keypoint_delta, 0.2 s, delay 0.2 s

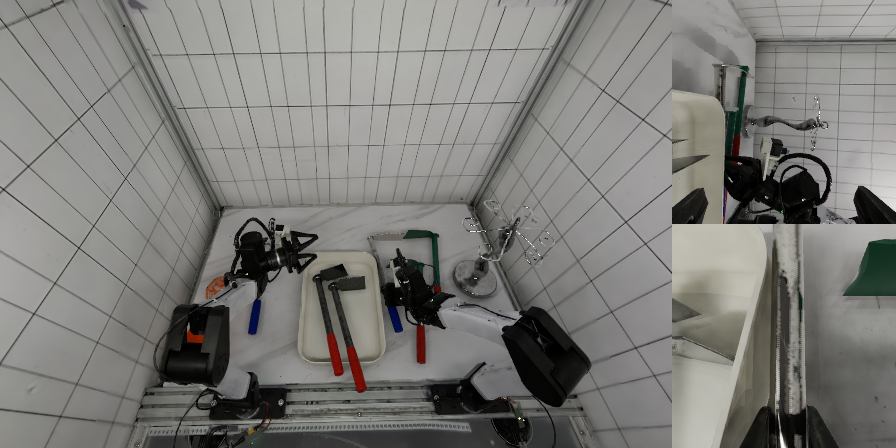R 160 838 416, -36 72 59, 93 30 21, 21. L -76 680 476, 90 11 42, 11 -99 4, 91. Camera 896, -1 77 64, 100 1 0

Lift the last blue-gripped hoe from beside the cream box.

R526417486466408536420405535 L500500500500496500499505499
